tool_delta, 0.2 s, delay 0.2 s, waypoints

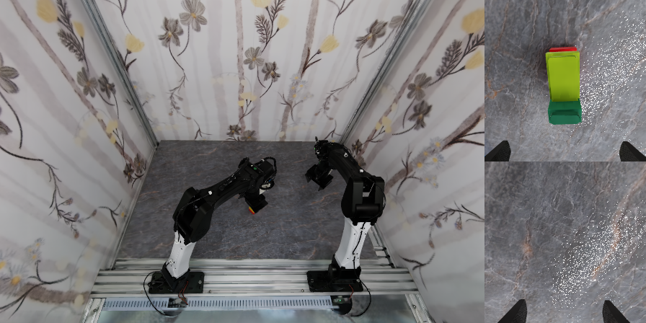R 363 812 524, 0 100 -1, 65 -1 -76, 59. L 51 794 416, 5 100 5, 62 1 -79, 88. Camera 899, 1 77 64, 100 -1 0

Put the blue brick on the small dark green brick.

R499500500500500501501 L475456485500503522500
